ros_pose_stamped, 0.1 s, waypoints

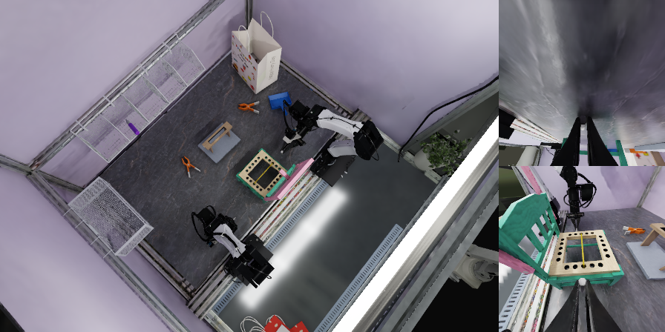R 168 -143 159, 3 93 -38, 100 -6 -7, 9. L 142 243 14, -2 -31 -95, 100 1 -2, 9. Camera -11 290 1498, 18 -20 -96, -74 -67 0
right_pose: {position: {x: 0.1676, y: -0.1425, z: 0.1585}, orientation: {x: -0.615, y: -0.556, z: -0.387, w: 0.403}}
right_gripper: {position: 0.0087}
left_pose: {position: {x: 0.1422, y: 0.2432, z: 0.0144}, orientation: {x: 0.692, y: 0.704, z: -0.119, w: 0.106}}
left_gripper: {position: 0.0088}

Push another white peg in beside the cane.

right_pose: {position: {x: 0.1682, y: -0.1380, z: 0.1687}, orientation: {x: -0.578, y: -0.567, z: -0.421, w: 0.409}}
right_gripper: {position: 0.0000}
left_pose: {position: {x: 0.1422, y: 0.2431, z: 0.0144}, orientation: {x: 0.690, y: 0.707, z: -0.118, w: 0.103}}
left_gripper: {position: 0.0000}
